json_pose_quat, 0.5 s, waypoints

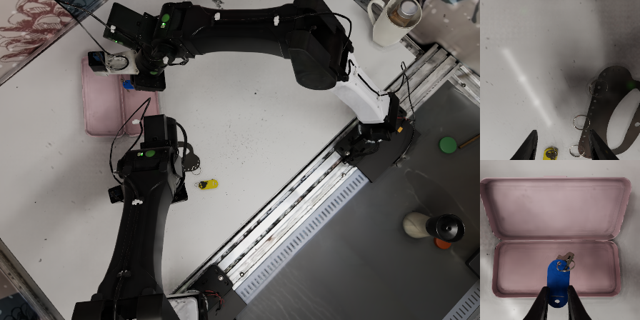R 462 45 83, 31 44 -84, 81 -58 0, 21. L 237 156 53, 6 16 -98, 90 -43 -1, 53. Camera 86 73 770, 11 -11 -99, -69 -73 0
{"right": {"position": [0.462, 0.045, 0.083], "rotation": [0.129, -0.854, -0.438, -0.247], "gripper": 0.021}, "left": {"position": [0.237, 0.156, 0.053], "rotation": [0.051, -0.843, -0.530, -0.070], "gripper": 0.053}}

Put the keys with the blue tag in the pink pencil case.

{"right": {"position": [0.496, 0.022, 0.041], "rotation": [0.133, -0.855, -0.438, -0.245], "gripper": 0.008}, "left": {"rotation": [0.051, -0.843, -0.530, -0.071], "gripper": 0.052}}
